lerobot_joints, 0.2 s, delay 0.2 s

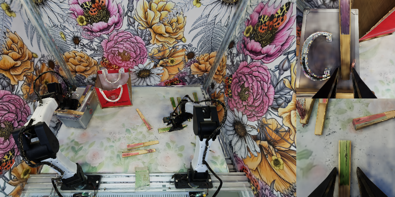R joints 0 117 71 -53 -36 -106, 325 -209 20, -11 58 -81, 98 21 2, 47. L joints 19 98 82 -46 15 24, 412 398 175, 53 -9 -84, -16 -99 1, 30. Camera -134 -59 878, 65 -1 -76, -1 -100 0
{"right_j1.pos": -0.2, "right_j2.pos": 117.1, "right_j3.pos": 71.3, "right_j4.pos": -52.5, "right_j5.pos": -36.0, "right_j6.pos": -105.7, "right_grip.pos": 50, "left_j1.pos": 19.4, "left_j2.pos": 97.7, "left_j3.pos": 82.4, "left_j4.pos": -45.8, "left_j5.pos": 14.5, "left_j6.pos": 23.5, "left_grip.pos": 33}

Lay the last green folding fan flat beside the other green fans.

{"right_j1.pos": -0.3, "right_j2.pos": 118.0, "right_j3.pos": 70.3, "right_j4.pos": -52.4, "right_j5.pos": -37.1, "right_j6.pos": -105.5, "right_grip.pos": 36, "left_j1.pos": 19.4, "left_j2.pos": 97.7, "left_j3.pos": 82.4, "left_j4.pos": -45.8, "left_j5.pos": 14.5, "left_j6.pos": 23.5, "left_grip.pos": 31}
